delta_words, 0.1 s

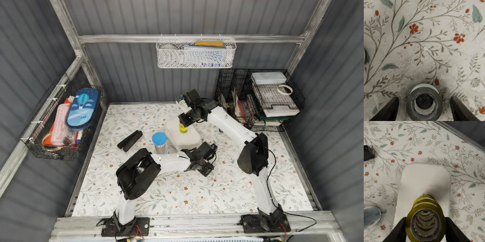R 14 712 592, -34 82 45, 79 -1 61, 46. L 119 863 408, 37 86 35, 68 0 -73, 69. Camera 889, 0 77 63, 100 0 0

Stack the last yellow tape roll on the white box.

R down 3 away 3 tipaway 0 close 46 L left 4 down 8 near 4 tipaway 0 open 1
